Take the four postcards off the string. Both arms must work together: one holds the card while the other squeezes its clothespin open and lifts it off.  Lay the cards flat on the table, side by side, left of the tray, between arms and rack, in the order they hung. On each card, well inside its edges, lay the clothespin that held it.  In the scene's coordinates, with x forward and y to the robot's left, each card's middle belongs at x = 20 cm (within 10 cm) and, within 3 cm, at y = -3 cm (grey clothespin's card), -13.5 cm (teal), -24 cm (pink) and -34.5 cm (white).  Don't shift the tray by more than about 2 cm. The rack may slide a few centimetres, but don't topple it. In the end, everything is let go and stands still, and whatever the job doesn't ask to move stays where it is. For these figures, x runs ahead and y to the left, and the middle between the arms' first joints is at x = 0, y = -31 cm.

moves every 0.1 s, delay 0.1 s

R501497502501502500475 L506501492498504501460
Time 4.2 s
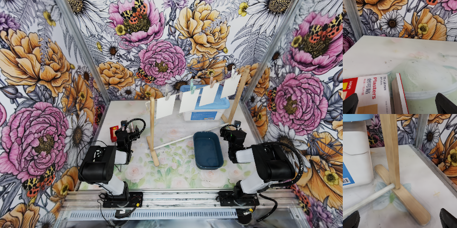C549 R605695390529529591596494471095 L435693390486525596599501514095

R502495505502504500475 L512503484496508501460
R504491508503507499487 L520504472494514502460
R504487512505509499500 L526504465492518502474
R504486511505509500500 L523505471493516502483
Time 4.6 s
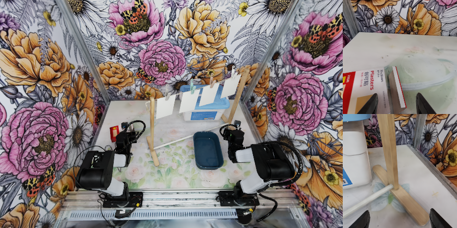C549 R606694391533528590594493468071 L439693383495529596600501505035

R505486511506510500500 L525511470491518503500
R506485511506511500500 L527519467489519503500
R505488510505510500500 L525519469490517503500
R505486511506510500500 L527517467491518503500
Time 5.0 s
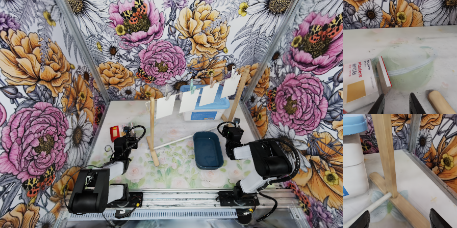C549 R606691394539525589592493461071 L445694375509534594599503490031

R505486511506511500500 L528518465490520503500
R504488509506510500500 L525517469491518502500
R504488511506510500500 L529517467491520502500
R504489512507511499500 L532520465489522503500
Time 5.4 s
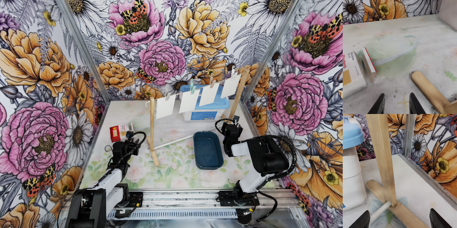C549 R607690397546522586589493454071 L451696367521539589597504475031

R504489511507510500500 L527518469491518502500
R502489513508510500500 L530517469491520502500
R503489514508511500500 L534520468490521502500
R502490513508510500500 L529517472491518501500
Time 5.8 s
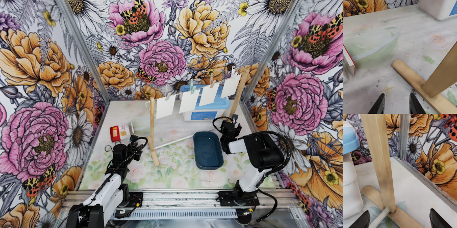C549 R607689401553519583585493447071 L459699359536546582591504458031

R501492514508510500500 L533515474493519501500
R501494513508511500500 L536515476493519500500
R501495513508510500500 L534512479495518500500
R505496515507509500500 L537510485496517500500
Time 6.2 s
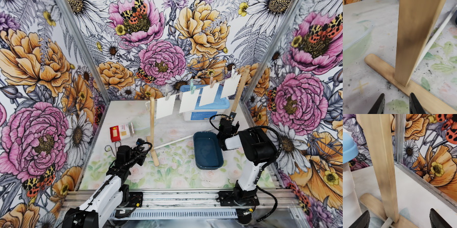C549 R607690406559515579580494441071 L470702353550550571581501442031

R509497516507508500500 L539509491498517499500
R509496516506507500500 L537505494499516499500
R517497521505505500500 L529496512504512497500
R527497526504504500500 L526486527508509496500
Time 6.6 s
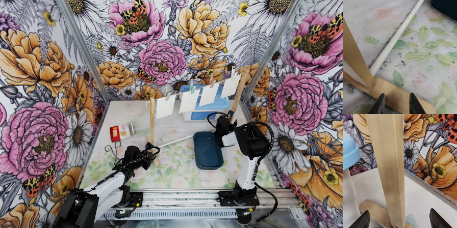C549 R607691411563512577578495437071 L479710348558558557572496430031

R528497525504503500500 L518480536510507495500
R520498520 L510477535511506495500
R509498507 L502475532511505495500
R505497498 L497479531509504496500
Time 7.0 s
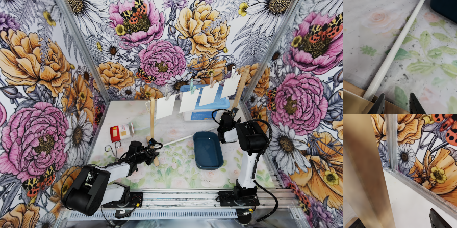C549 R615691416565511575576497435071 L482709357562556556569496428031

R506497492 L496484529507504497500
R509498486 L496487527506504498500
R510494484 L499488519506504498500
R511489483503501500500 L501489511506503498500
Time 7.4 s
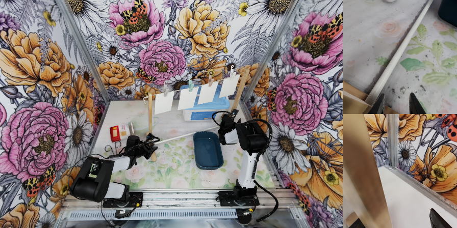C549 R616694413564513576577496436071 L479708364562554556569497427031

R506485487504501500500 L503489506505503498500
R501484491505502500500 L503490504504503499500
R494484491505502500500 L502491504504502499500
R490485488505502500500 L502491504504502499500
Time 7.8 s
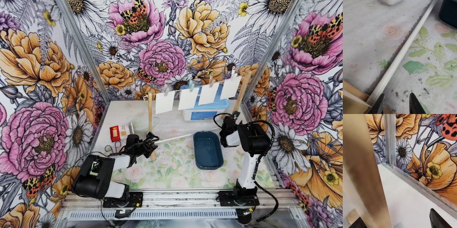C549 R617694410564513576577496436071 L480707365563553556568498426031

R488484485504502500500 L502492504503502499500
R489484486505502500500 L501493504503501499500
R492485488505502500500 L501495503
R494488490504503500500 L500497502
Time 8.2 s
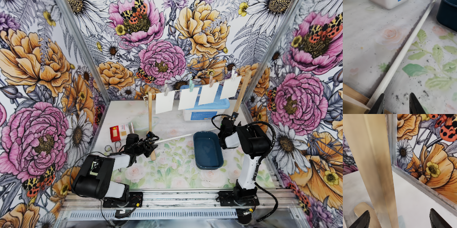C549 R613693407563513576577495437071 L480706366565551556566498425031

R495489490504503500500 L500498501
R494488491505503501500
R495488490505502501500
R496487492505502501500
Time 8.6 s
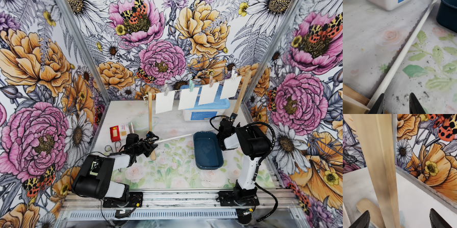C549 R611693405564513576577494436071 L480705366565551557566499425031

R498488494505502501500
R500488496505502501500
R500489497505502501500
R500489497504502501500
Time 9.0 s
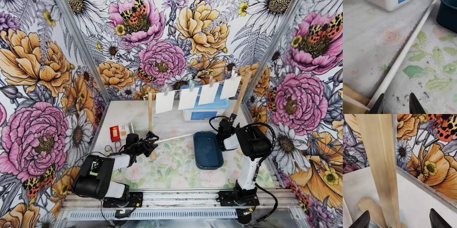C549 R610692404564512576577494436071 L480705366565551557566499425031

R500489497504502501500
R500491497504502501500
R500495498
hold
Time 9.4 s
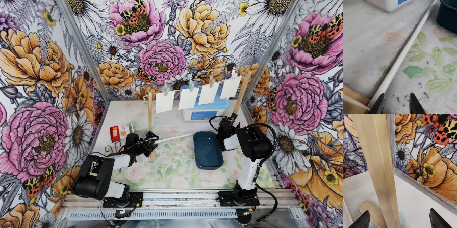C549 R610689403565510575576497435071 L480705366565551557566499425031

hold
hold
hold
R499492491499499500524 L504496493
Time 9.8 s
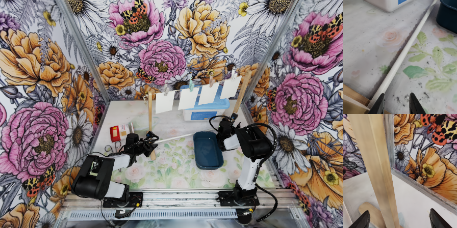C549 R611689403566509575575498434071 L480705366565551557566499425031

R498482481499498500524 L509491486500501500500
R497468481498494499513 L518486483501501499500
R496459488497490498500 L525490481499502498500
R495465495495488496500 L525498482496501498500
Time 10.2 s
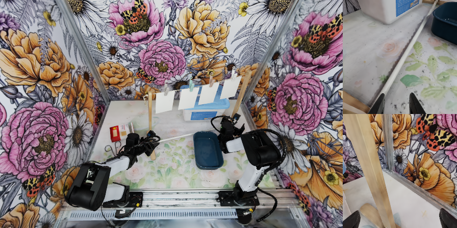C549 R610678397564506577577502436094 L486696364567544560564505424031

R493472502490483493500 L528497488495500498500
R493479507486478490500 L533491494497500497500
R493479510486475488500 L539483501500501496500
R489474513488473487500 L541475508503500495500
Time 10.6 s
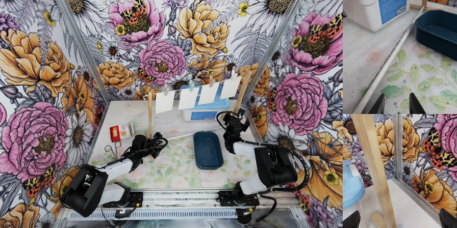C549 R609665396551506586586496449094 L497693360571543556561503421031

R485472514490472487500 L540476513503499495500
R483471514491472487500 L538478514503499495500
R485479511492476489500 L529485513502498496500
R485479510493477489500 L529485513503498496500
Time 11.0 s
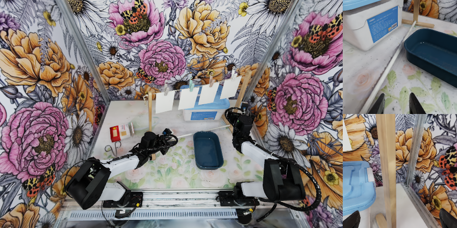C549 R607655399531506595594486470094 L510685363574536556559504419031

R485477508493476489500 L531484512503499496500
R488478506495479490500 L529486511503500496500
R488472504496478490500 L531483512503500496500
R486471503496477490500 L533484513503500496500
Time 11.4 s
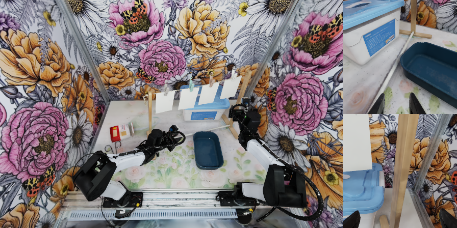C549 R605649400514508599597478488094 L519680366576531557559505419031

R488476502496480491500 L530487511503500496500
R487474500497479491500 L532486511503500496500
R485474498496477491500 L533486511503500496500
R488477498497479492500 L531488510503500496500
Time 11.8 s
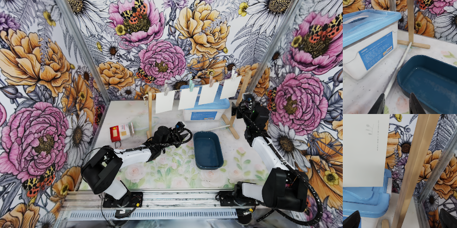C549 R603641400497509600596471505094 L529674369578526557558507419031

R487474496497478491500 L533487510504500496500
R486477495497477491500 L534488509504500496500
R487481496497479492500 L531490509503500497500
R487481495497478492500 L534488508503501496500
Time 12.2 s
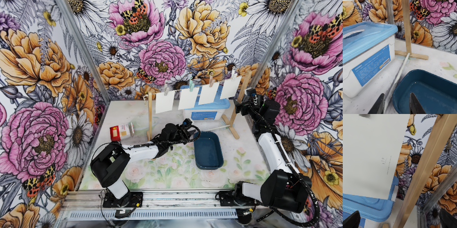C549 R601630399481508598591464521094 L540668372580519557557508418031

R487485495495477492500 L536488507503500496500
R490488496495480493500 L532491506503500497500
R489485494497478493500 L535491505503500497500
R488486492497477493500 L535491507503500497500
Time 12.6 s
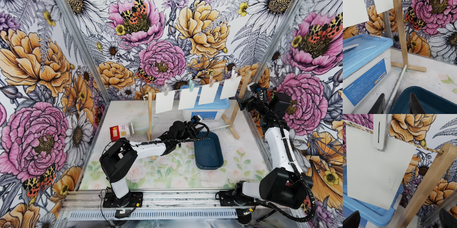C549 R599622398465511593583458536094 L549662373581513557556510418031

R490489493497479494500 L532492507503500497500
R490487491497478494500 L533492509503500497500
R488486489498476495500 L534491512503500497500
R491489490498479496500 L530493512503500497500
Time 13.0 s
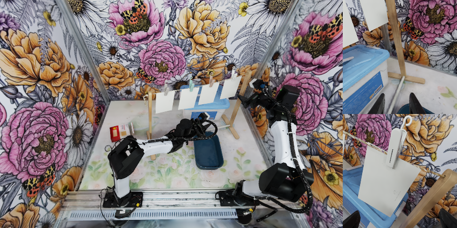C549 R597615397449513585572452550094 L560656376582506557556511418031

R489488488499477496500 L529492519504500497500
R488487487499475496500 L528492525504500497500
R486482487501472496500 L528486535505500497500
R484483485502471498500 L525485539505500498500
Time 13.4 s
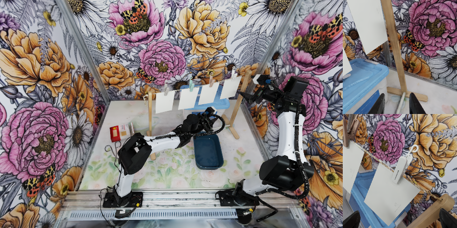C549 R595606395434514574557445561094 L569648382582497557557511418031

R485491490501475500500 L516491533
R488499495499481503500 L510500525500500503500
R492503499497487504500 L508511515498501505500
R494503501497490504500 L510516510497502506500
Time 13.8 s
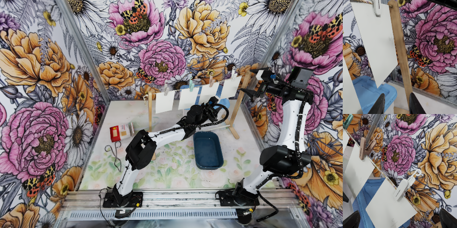C549 R592602395422513562544441568094 L572637391581489558559512420031

R495500501498492503500 L511520510497502506500
R494500501498492503500 L510520511497502506500
R494501502498492504500 L509520511497501506500
R494502503498492504500 L507519511497501506500
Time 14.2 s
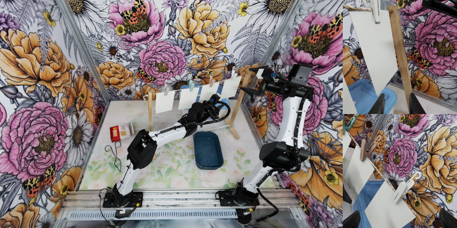C549 R591601396420512559541440568094 L574636392581489558559513420031

R495503503497493504500 L507518511497501506500
R496502501497494504500 L506520509498501506500
R497503499497495504500 L506522508498501506500
R497504498497495504500 L506526507497501506500
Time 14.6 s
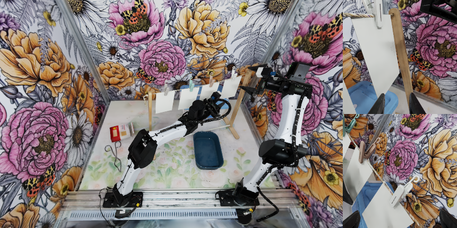C549 R591600397419512557540440569094 L574634393581489558559513420031

R498504498497495503500 L506525507497501505500
R498504498497496503500 L506524507497501505500
R499504499497497503500 L505523506497502505500
R499505499497498503500 L504521505498501504500
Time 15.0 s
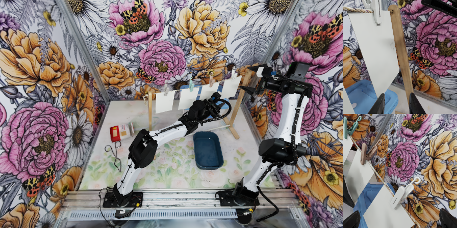C549 R590600397417511555539441571094 L575637394581492557558513420031

R499503499 L502514503499501503500
L501505501
hold
hold
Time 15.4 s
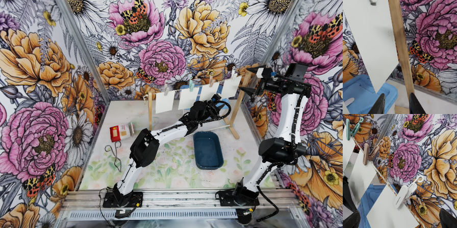C549 R590602397416511553539443573094 L575641394582495557557514419031

hold
hold
R500498499
R500497499
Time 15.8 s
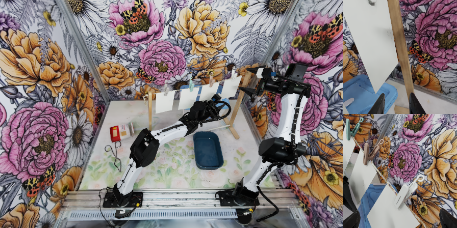C549 R590602397416511553539444573094 L575641394582495557557514419031

R500497499
R500497499
R500497499
R500497499
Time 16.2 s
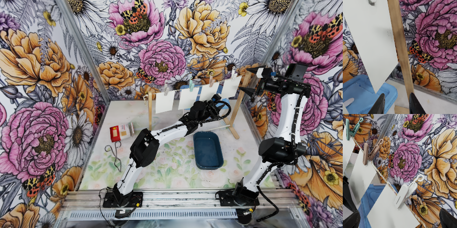C549 R590602397416511553539444573094 L575641394582495557557514419031

R491498507500499499496 L496499514
R484499513499498499500 L494499525
R480500518498497499500 L493500531
R486507522496498499500 L494506527
R492514524494500500500 L505509516497501502500
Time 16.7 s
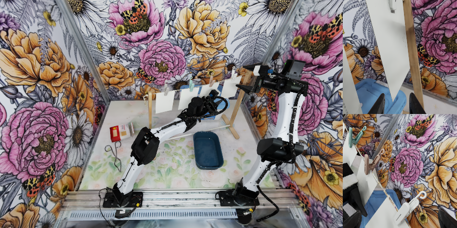C549 R583598398414510549534440573091 L572638404581492558559515421031

R494518521492501501500 L514509506497502502500
R492517516492501501500 L518507503497502502500
R493515515494500500500 L516508501497502502500
R495514515495500500500 L515509501497502502500
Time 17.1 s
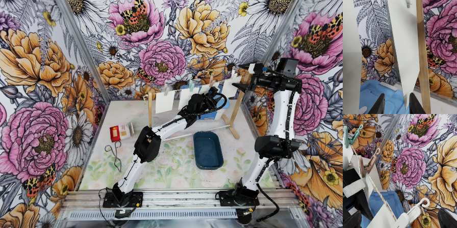C549 R580599401413512548534444575091 L574638408581492558559515421031

R496513515495501500500 L514510500497501502500
R496514514495501500500 L515510500497501502500
R495513514495500500500 L515509499497501502500
R497513513496501499500 L513510498497501502500
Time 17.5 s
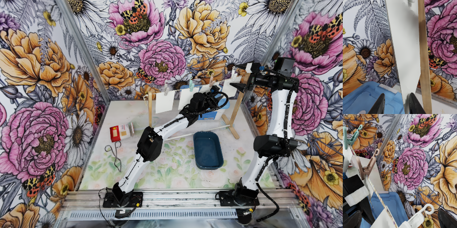C549 R578600402412512547533444576091 L577638409581492558559515420031

R500513513496501500500 L510510497497501502500
R501514511495501500500 L508510496497501502500
R502513510496501500500 L507509496
R502513510496501500500 L507509496
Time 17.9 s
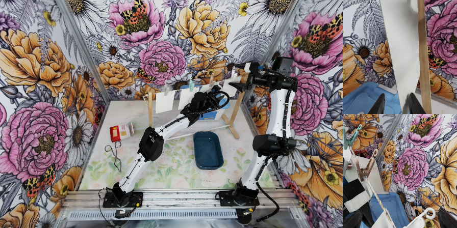C549 R578600403412512546533445577091 L577638409581493558558515420031

R502512510496501500500 L507509496
R502512510496501500500 L507508496
R501509507497501500500 L505505497
R500503502 L502501498
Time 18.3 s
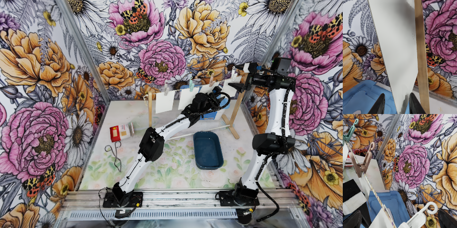C549 R578604406413514547534448579091 L579641408582496557557514419031

R499498498 L500498500
R499497498 L499497501
R499497498 L499497501
R499497498 L499498501
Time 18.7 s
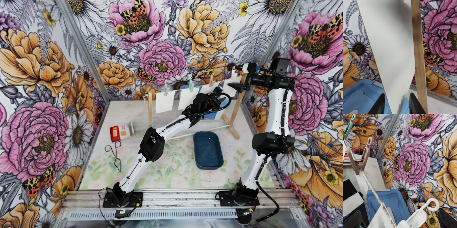C549 R578604406413514547534448579091 L579641408582496557557514419031

R499497498
R499497498
R499497497
R500496497
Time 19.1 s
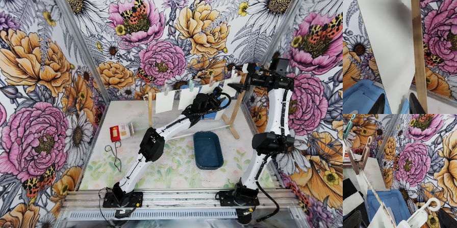C549 R578605406413515547534449579091 L579640408582496557557514419031

R499495497
R500495497
R500496498
R500496498
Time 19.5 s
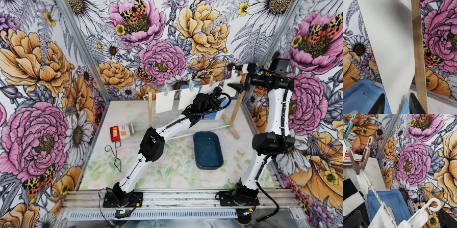C549 R578604406413514547534448579091 L579640408582496557557514419031

R500497498
R500497499
R500498499
hold
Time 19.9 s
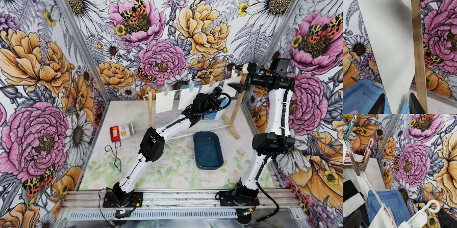C549 R578603405413514547534447578091 L579640408582496557557514419031

hold
hold
hold
L500499500501500499469
L500499500501500499469
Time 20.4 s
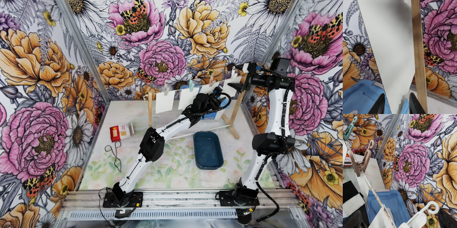C549 R578603405413514547533447578091 L579640408582496557557514419012

L500499500501500500488
hold
hold
hold
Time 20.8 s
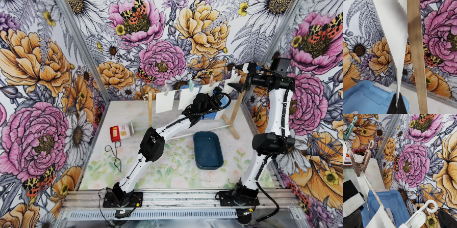C549 R578603405413514547533447578091 L580640408582495557557514419001

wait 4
R500501501500500500460
R500501501500500500460
R500501501500500500460
R500502500499500500460
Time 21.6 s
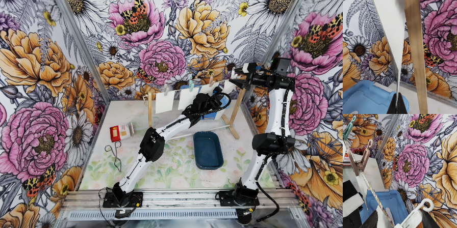C549 R578602406413514548533445577042 L580640408582495557557514419001

R499503499498500500469
R499507500496500501484
R500506502497500500493
R500506502497500500493
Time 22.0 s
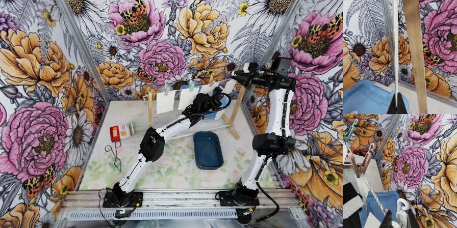C549 R578602405413513547533445577019 L580641408582495557557514419001

R500505502497500500493
R500506504
R501505505
R501505505
